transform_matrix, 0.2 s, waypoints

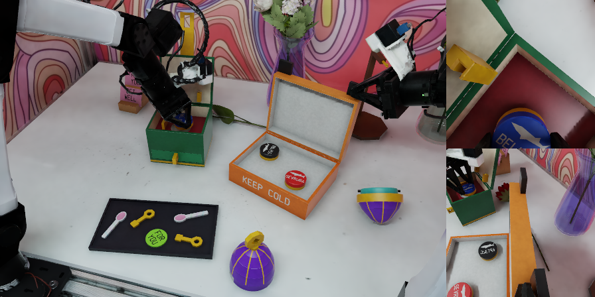R 402 -215 205, 40 81 -42, 90 -45 0, 0. L 391 135 90, 29 -28 -91, -70 -72 0, 41. Camera -243 -130 566, 74 20 -64, 26 -97 0
right matrix: 0.187 0.895 0.404 0.402 0.371 -0.446 0.815 -0.215 0.910 -0.003 -0.415 0.205; gripper: 0.000
left matrix: 0.656 -0.696 0.291 0.391 -0.637 -0.718 -0.281 0.135 0.405 0.000 -0.914 0.090; gripper: 0.041

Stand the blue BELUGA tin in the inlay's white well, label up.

right matrix: 0.186 0.896 0.404 0.402 0.370 -0.445 0.816 -0.214 0.910 -0.002 -0.414 0.205
left matrix: 0.682 -0.689 0.247 0.386 -0.648 -0.725 -0.232 0.142 0.339 -0.002 -0.941 0.079; gripper: 0.000
